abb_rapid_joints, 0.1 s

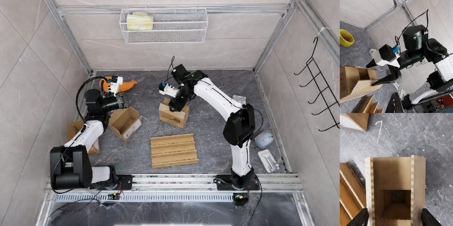R joints 36 117 111 -67 -13 -27, 348 -4 168, 9 35 -93, 91 -42 -6, 66. L joints 3 75 38 35 72 -57, 318 162 283, 35 -94 1, -49 -18 85, 0. Camera -150 13 922, 51 1 -86, 0 -100 -1
T_ROB_R: MoveAbsJ [36.2,116.5,110.6,-67.3,-12.8,-26.7], vmax, fine, tool0;
T_ROB_R: g_MoveTo 66.3;
T_ROB_L: MoveAbsJ [2.7,74.8,38.5,34.6,72.4,-56.5], vmax, fine, tool0;
T_ROB_L: g_MoveTo 0.0;

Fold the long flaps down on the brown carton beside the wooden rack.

T_ROB_R: MoveAbsJ [36.1,115.4,106.6,-63.8,-12.5,-27.5], vmax, fine, tool0;
T_ROB_R: g_MoveTo 51.5;
T_ROB_L: MoveAbsJ [4.2,68.7,29.2,59.3,74.5,-83.4], vmax, fine, tool0;
